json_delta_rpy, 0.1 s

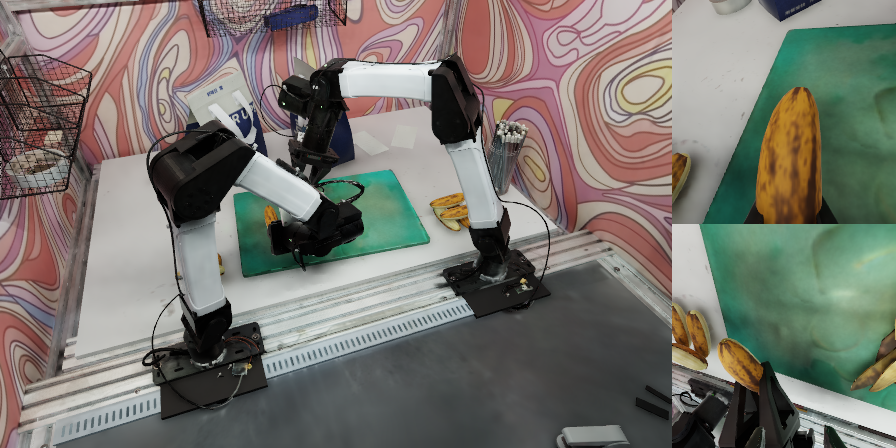R 259 41 146, -17 39 -90, -9 -92 -38, 33. L 212 122 70, 81 31 -49, 22 -95 -24, 24. Camera -475 210 709, 70 -23 -67, -32 -95 -1

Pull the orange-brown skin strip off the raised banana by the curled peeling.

{"right": {"position": {"x": 0.0, "y": 0.3, "z": 0.5}}, "left": {"position": {"x": 0.8, "y": -5.1, "z": 0.9}, "rotation": {"roll": 0.5, "pitch": -0.3, "yaw": -1.8}, "grip": 0.24}}
